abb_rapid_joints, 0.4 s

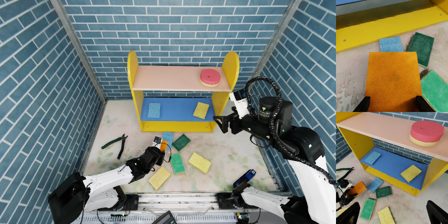R joints 29 63 101 -66 1 0, 239 -174 444, 78 41 -48, 47 -88 0, 93. L joints -50 66 25 1 -22 -19, 245 102 104, 73 -31 -60, -38 -93 2, 55. Camera -118 59 894, 63 -1 -77, -1 -100 0
T_ROB_R: MoveAbsJ [28.9,63.4,101.1,-65.9,1.3,-0.1], vmax, fine, tool0;
T_ROB_R: g_MoveTo 93.1;
T_ROB_L: MoveAbsJ [-50.3,66.2,24.8,1.1,-21.8,-19.1], vmax, fine, tool0;
T_ROB_L: g_MoveTo 55.2;

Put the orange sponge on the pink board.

T_ROB_R: g_MoveTo 93.6;
T_ROB_L: MoveAbsJ [-47.8,61.0,43.8,-20.9,-27.3,-17.9], vmax, fine, tool0;
T_ROB_L: g_MoveTo 40.0;
